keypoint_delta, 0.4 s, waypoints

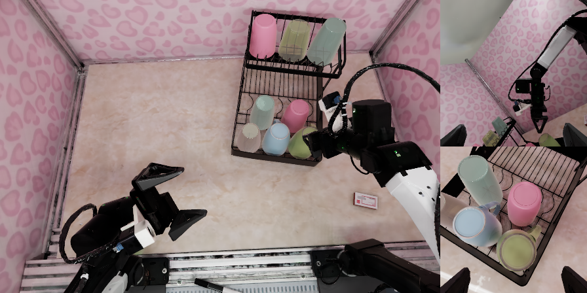R 269 665 313, -24 78 58, 92 0 39, 90. L -59 493 109, 90 -41 16, 40 62 -67, 90. Camera 860, -1 93 38, 100 1 0

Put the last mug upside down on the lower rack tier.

done
